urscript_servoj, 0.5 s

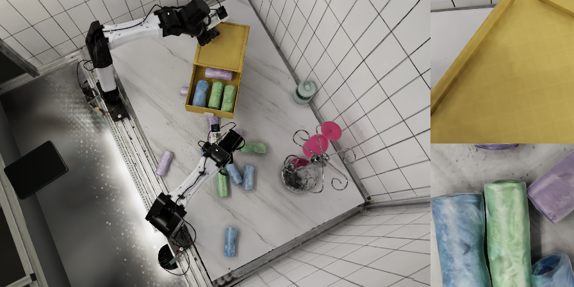R joints 24 93 73 -59 -10 -44, 286 -142 121, 8 23 -97, 94 -35 0, 47. L joints -5 101 93 -39 0 0, 486 264 236, 69 -6 -73, -8 -100 0, 0. Camera 163 -364 1391, 10 20 -97, 89 -45 0
servoj([0.4134, 1.6307, 1.2682, -1.0385, -0.1728, -0.7646]) # right
rq_move(127) # right
servoj([-0.0927, 1.7550, 1.6176, -0.6756, -0.0076, -0.0012]) # left
rq_move(255) # left

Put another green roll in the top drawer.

servoj([0.4118, 1.6859, 1.2359, -0.9540, -0.1854, -0.8012]) # right
rq_move(125) # right
servoj([-0.0929, 1.7641, 1.6169, -0.7014, -0.0121, 0.0024]) # left
